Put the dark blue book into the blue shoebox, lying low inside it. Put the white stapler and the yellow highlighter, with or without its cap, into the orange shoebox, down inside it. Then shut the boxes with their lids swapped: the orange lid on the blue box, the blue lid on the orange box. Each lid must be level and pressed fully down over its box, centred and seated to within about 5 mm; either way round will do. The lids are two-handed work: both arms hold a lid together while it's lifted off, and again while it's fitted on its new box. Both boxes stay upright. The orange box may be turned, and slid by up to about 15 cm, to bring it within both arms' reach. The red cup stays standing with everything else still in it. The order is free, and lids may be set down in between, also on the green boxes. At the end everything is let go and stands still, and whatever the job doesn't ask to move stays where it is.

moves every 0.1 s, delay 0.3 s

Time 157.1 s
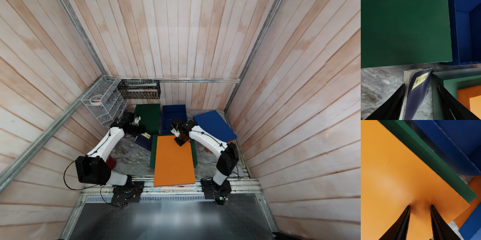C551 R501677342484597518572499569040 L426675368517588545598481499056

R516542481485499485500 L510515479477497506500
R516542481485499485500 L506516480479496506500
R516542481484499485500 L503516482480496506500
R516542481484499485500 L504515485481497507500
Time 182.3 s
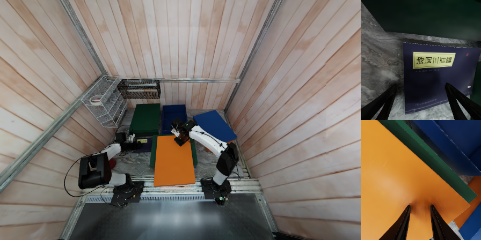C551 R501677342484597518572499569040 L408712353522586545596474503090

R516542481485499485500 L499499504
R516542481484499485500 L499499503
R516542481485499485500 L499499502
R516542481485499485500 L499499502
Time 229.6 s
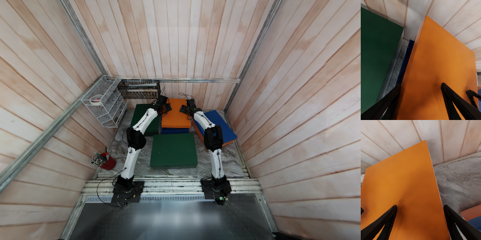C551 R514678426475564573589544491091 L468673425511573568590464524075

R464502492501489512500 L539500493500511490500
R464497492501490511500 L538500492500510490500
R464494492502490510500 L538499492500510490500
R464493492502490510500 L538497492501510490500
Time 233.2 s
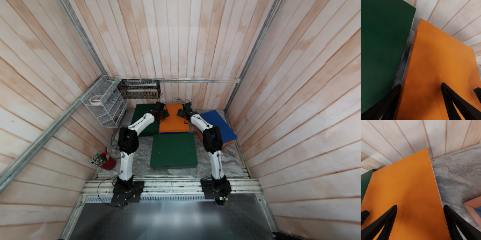C551 R508683420479567572592539491091 L463683416511575565590465524075

R459503489500489506500 L533490497503509490500
R459503489500489506500 L532490497503509490500
R459503489500489506500 L532490497503509490500
R459502489500489506500 L532490497503509490500
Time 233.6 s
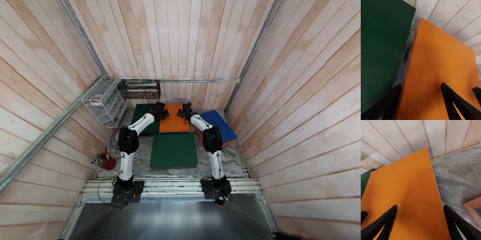C551 R508684420479566572592538491091 L463683416512575566590465524075

R459502489500490507500 L532490497503509490500
R459502489500490507500 L532489497503509490500
R460500491500490507500 L534494499502509491500
R462498494501489507500 L535498501501509491500
R464500497501489507500 L538499505501509491500
R465500500501489508500 L540501508502509491500
R465507498500490508500 L539507506501509491500
R464515495499489508500 L537513502501509491500
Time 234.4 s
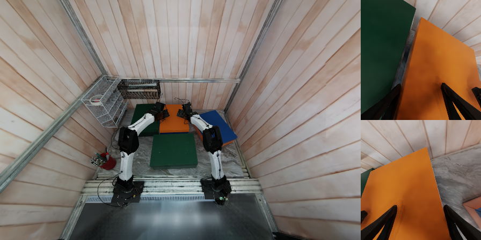C551 R509684420480567572592538491091 L463684416512575565590465524075

R465520492498489508500 L536515499500509491500
R466524489496489507500 L535516497500509491500
R471516492498491506500 L529511499500507492500
R477511495499493505500 L523505501501505494500
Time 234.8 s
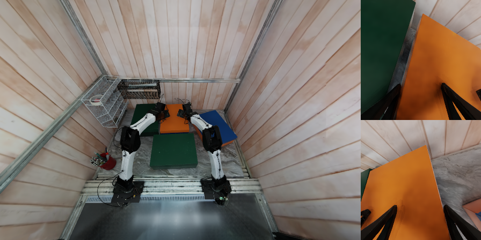C551 R509686421480567572592537491091 L464687418511575565591465525075

R482504497500495505500 L517500502502504495500
R488498499502497504500 L512496504504502496500
R494500499502499503500 L507497503504500498500
R500501499502501502500 L503499503503499499500
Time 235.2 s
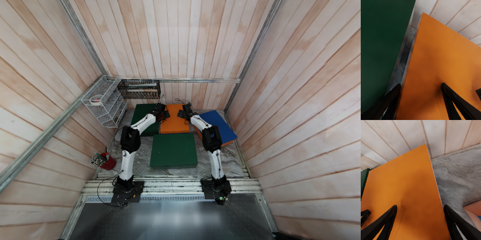C551 R509687422480566572592537491091 L464688418511575565590465525075

R504501498 L501499502503499499500
R507500497 L499499501
R507493497 L497494501
R506488496 L496489499
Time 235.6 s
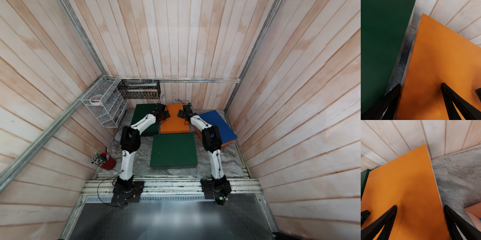C551 R509688422480565573592538492091 L464688418511575566590465524075

R505478496 L494479499
R504468496 L493469499
R504463497 L493464499
R503460498 L493463499
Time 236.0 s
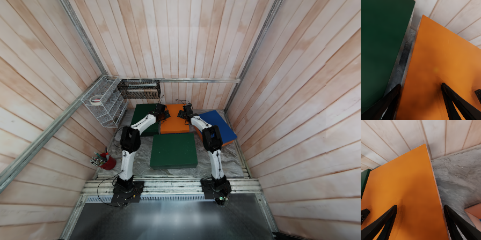C551 R510688422479565573592539492091 L464689419511574567590464524075

R504467492 L493469494501499500509
R504471487 L493474489501499500509
R503469479 L492472481501499500512
R503468473 L491470474501498500507
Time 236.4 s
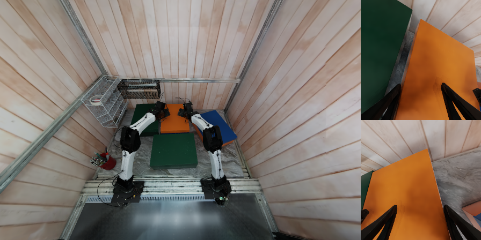C551 R510683422479565573592538492091 L465683419513574566590463523079

R504474472 L492474473
R501479475 L493480476
R499487482 L492490484499497502500
R501494488 L490498489498497502500
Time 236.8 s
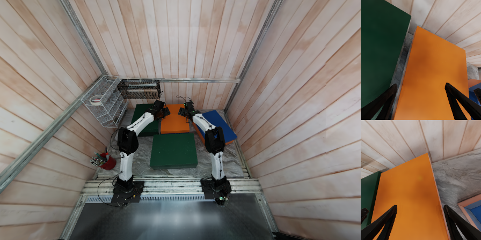C551 R511676418478564574592539493091 L465676415514572567590462522090

R502497491 L489501492497496502500
R503497492 L489500493498496502500
R502496492 L489498494498496502500
R502495492 L489497494498496502500
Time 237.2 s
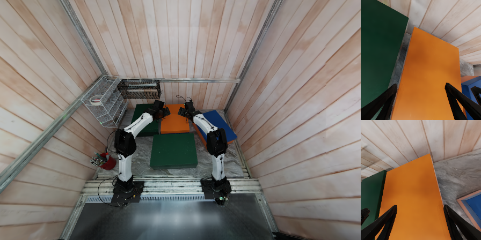C551 R511673415477564574591540494091 L466673411516572568590461520090

R502494493 L490497495499497502500
R502493496 L492496497
R502495499 L494496499
L497498500
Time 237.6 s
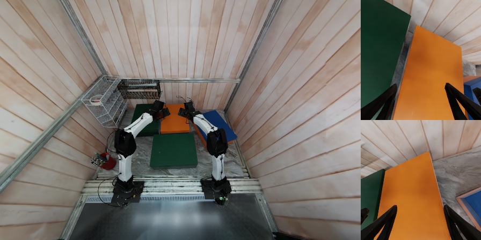C551 R511673413478565573592540493091 L465674410514573567590462522090

R500502500
R500503500 L500502501
R500502500
R499502500
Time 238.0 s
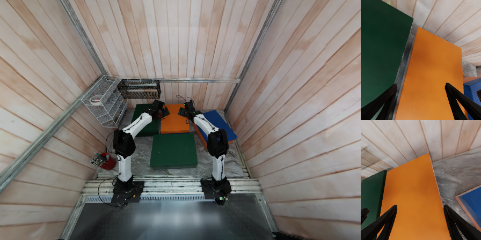C551 R511671413479564574591540492091 L463672410513573567590463523090

hold
hold
hold
hold
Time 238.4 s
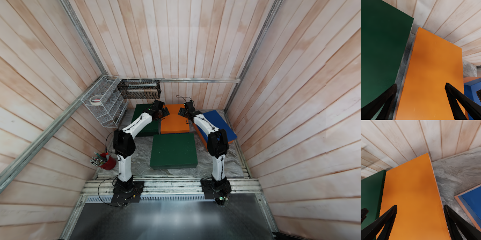C551 R511672413479564574592539492091 L463672410512573567590463523090

hold
hold
hold
hold
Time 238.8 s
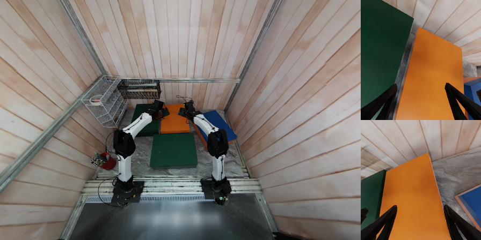C551 R511672413479564574592539492091 L463672410512573567590463523090

hold
hold
hold
hold
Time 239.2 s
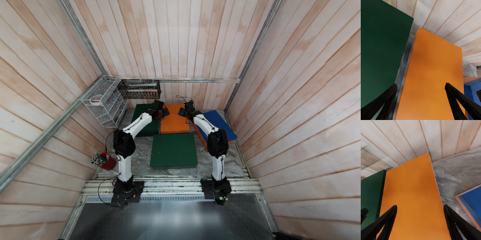C551 R511672413479564574592539492091 L463672410512573567590463523090

hold
hold
hold
hold
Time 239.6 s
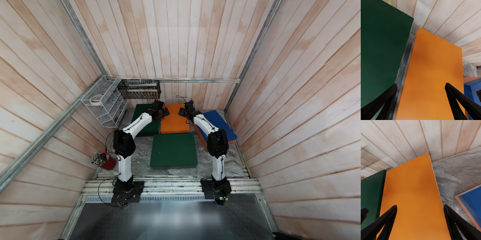C551 R511672413479564574592539492091 L463672410512573567590463523090

done
